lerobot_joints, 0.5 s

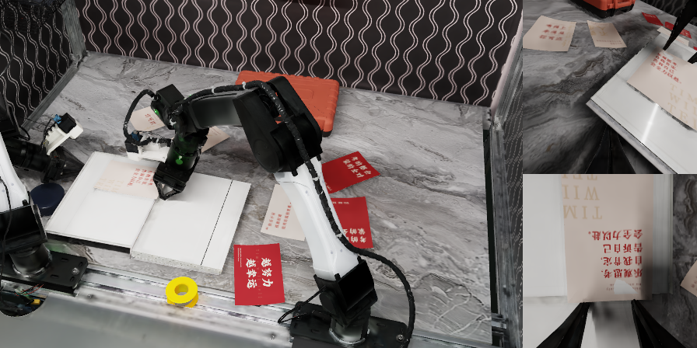R joints 55 125 93 -40 -13 -32, 247 117 45, -1 38 -92, 100 -1 -2, 56. L joints 37 108 44 -35 55 88, 269 333 24, 41 -72 -56, -78 -60 20, 0. Camera -569 -286 938, 70 17 -70, 23 -97 0
{"right_j1.pos": 55.4, "right_j2.pos": 125.1, "right_j3.pos": 93.2, "right_j4.pos": -39.8, "right_j5.pos": -13.1, "right_j6.pos": -32.2, "right_grip.pos": 59, "left_j1.pos": 36.6, "left_j2.pos": 108.4, "left_j3.pos": 43.8, "left_j4.pos": -35.5, "left_j5.pos": 55.1, "left_j6.pos": 88.3, "left_grip.pos": 0}

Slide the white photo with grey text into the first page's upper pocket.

{"right_j1.pos": 55.4, "right_j2.pos": 125.4, "right_j3.pos": 94.8, "right_j4.pos": -40.6, "right_j5.pos": -12.9, "right_j6.pos": -32.3, "right_grip.pos": 60, "left_j1.pos": 36.6, "left_j2.pos": 108.4, "left_j3.pos": 43.8, "left_j4.pos": -35.5, "left_j5.pos": 55.1, "left_j6.pos": 88.3, "left_grip.pos": 0}
